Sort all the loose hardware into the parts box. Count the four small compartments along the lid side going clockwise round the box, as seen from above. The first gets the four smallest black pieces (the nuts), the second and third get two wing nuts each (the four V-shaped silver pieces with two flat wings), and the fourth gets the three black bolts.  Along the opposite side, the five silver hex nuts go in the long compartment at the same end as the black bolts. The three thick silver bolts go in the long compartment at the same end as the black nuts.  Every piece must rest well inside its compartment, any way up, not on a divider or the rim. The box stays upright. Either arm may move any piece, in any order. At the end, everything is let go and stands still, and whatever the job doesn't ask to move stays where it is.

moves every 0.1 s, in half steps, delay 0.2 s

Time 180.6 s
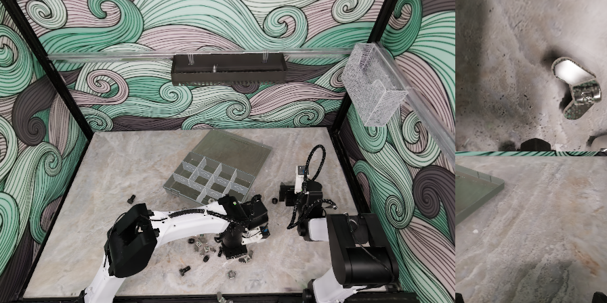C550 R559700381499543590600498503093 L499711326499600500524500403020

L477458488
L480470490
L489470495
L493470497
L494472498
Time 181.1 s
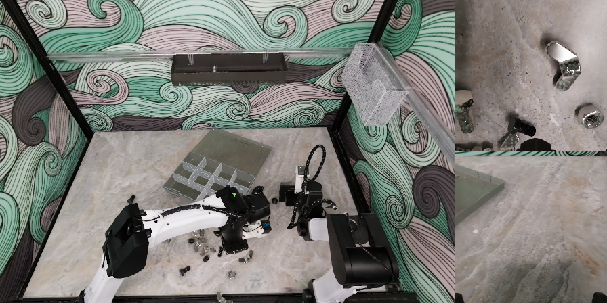C550 R559700381499543590600498503093 L498703326498600499524500403020

L499478497
L498490499
hold
L500506500
L498506499
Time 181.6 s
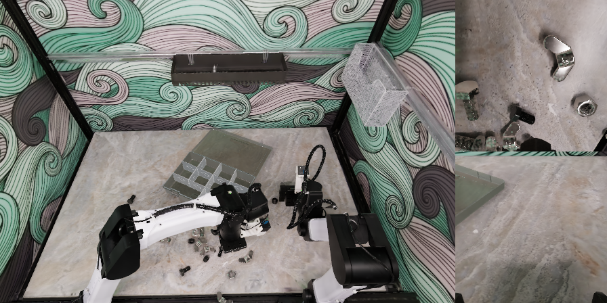C550 R559700381499543590600498503093 L498699325500600501524500403020

L500506500
L500506500
L500506500
L500506500
L500506500
L500506500
L501506498
L489504526502492501490
L478502554507486499490
L468500578510480496490
L465496592513476494490
L470488596516476492490
L475480593520478489490
L476478592520480489490
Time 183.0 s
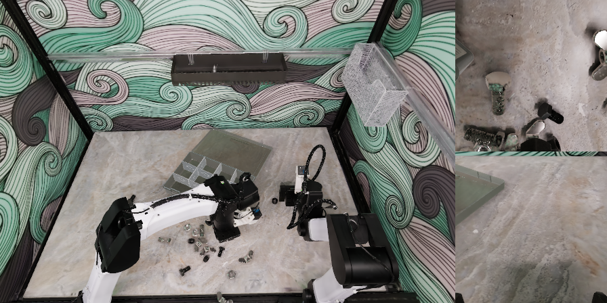C550 R559700381499543590600498503093 L492701335499600502534502406020

L473476593520478487490
L472474595520478487490
L474472597523478486490
L475472598523478486490
L475472598523480486490
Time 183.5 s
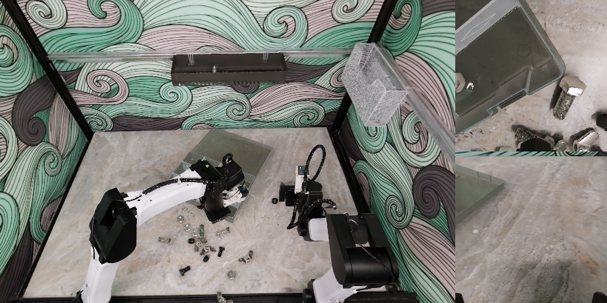C550 R559700381499543590600498503093 L485701351502600509547507412020

L477470599523478486490
L478470601523478486490
L479470604524478484490
L482470609525478482490
L483474612522478483490
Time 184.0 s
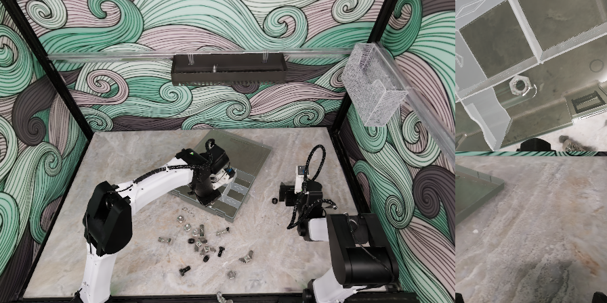C550 R559700381499543590600498503093 L477699366505598517560510420020

L483478612522478483490
L485484612520478482490
L482492607518478483490
L484492610518478483490
L484488610518476482490
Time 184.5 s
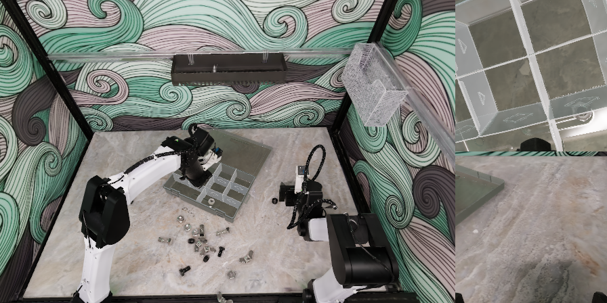C550 R559700381499543590600498503093 L470696383509596527571513431020

L484486610519476480490
L484484610520476478490
L484486610520478478490
L484486608520478478490
L486492598517480479490
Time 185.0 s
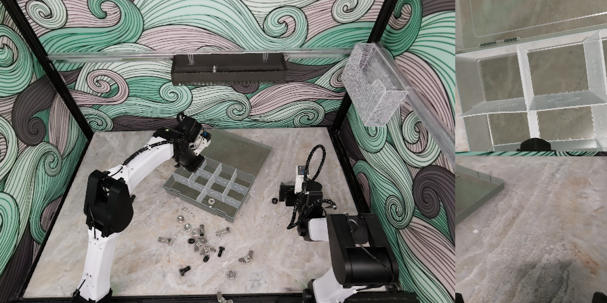C550 R559700381499543590600498503093 L463696399512593535581511442020

L489496591516482481490
L495508576513486484490
L498518564512488486490
L503532546508492490490
L507534535506494491490
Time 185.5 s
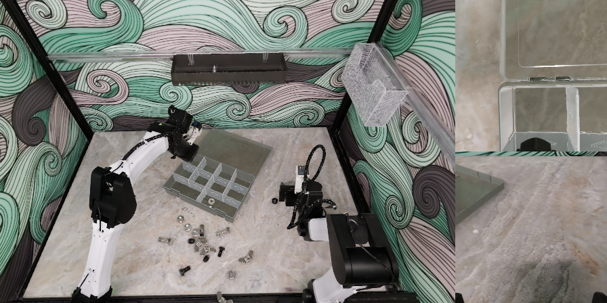C550 R559700381499543590600498503093 L459698412514591540587507452020

L508538529502496494490
L505536524502496494490
L504534523502496496490
L505524524504496495490
L504524523504496495490
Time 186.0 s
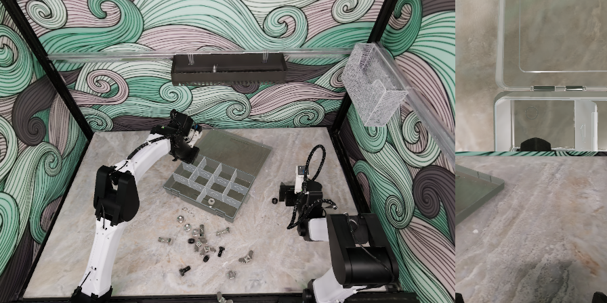C550 R559700381499543590600498503093 L459705414515591538588506453020

L504524523504496495490
L504524523503496497490
L503528520
L503524520503496497490
L504514523506496496490
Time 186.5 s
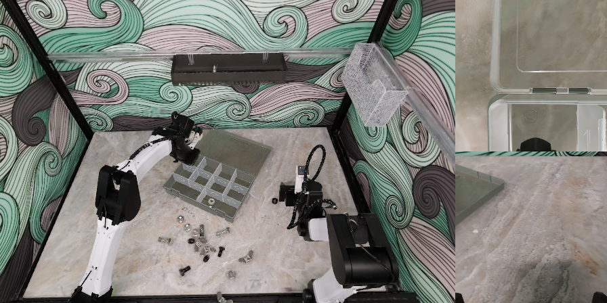C550 R559700381499543590600498503093 L459708414514592537588505453020

L504510523506496496490
L504510523506496496490
L504510523506496496490
L502508522506496496490
L503506519506496496490
L501500513503498497514
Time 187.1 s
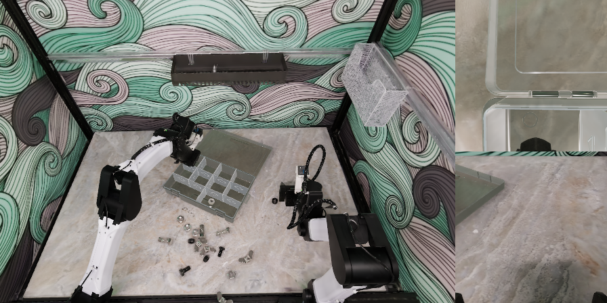C550 R559700381499543590600498503093 L459710414514592537588505453020

L499496508503498499506
L500494506503500499505
L500494504
L501494503
L501494503
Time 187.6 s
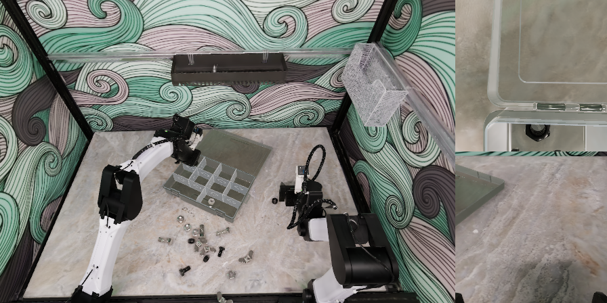C550 R559700381499543590600498503093 L459711416515591538589505455026

L501494503
L502496501
hold
hold
hold
L502460501505500498500
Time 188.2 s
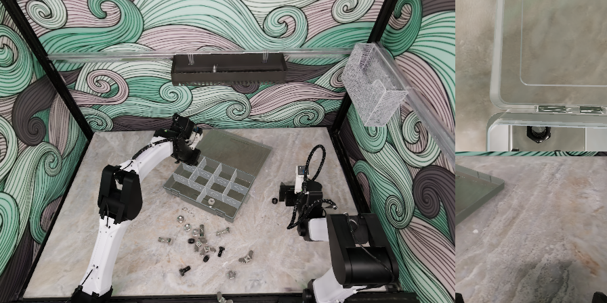C550 R559700381499543590600498503093 L459711417515591539589505455026

L503420503510500496500
L485402494506496496510
L467392480498494499510
L443414460493492501506
L427438445488492502500
L419464433486492503500
L422486432483494504500
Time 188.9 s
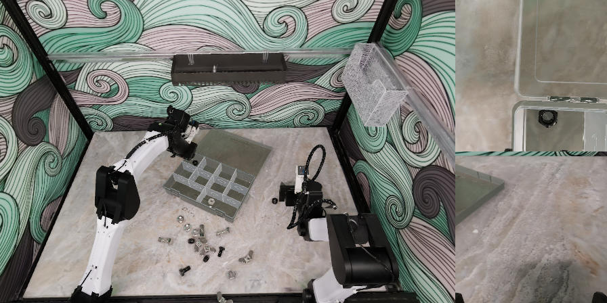C550 R559700381499543590600498503093 L455702416514591540590505457035

L427498434485494505500
L433502436485496505500
L433498436488496504500
L435490443490498503500
L433488443492498503500
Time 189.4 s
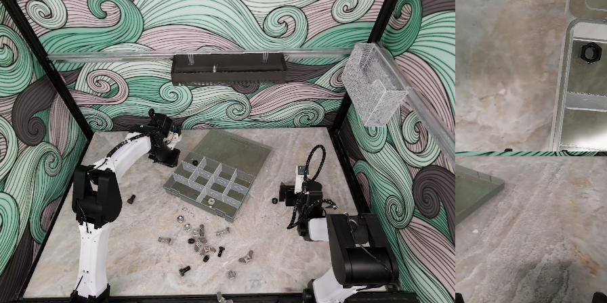C550 R559700381499543590600498503093 L439703405509595529593502463035

L432490444491498505500
L433494443491498505500
L433498441490496504500
L432500438489496506500
L432500440489496506500
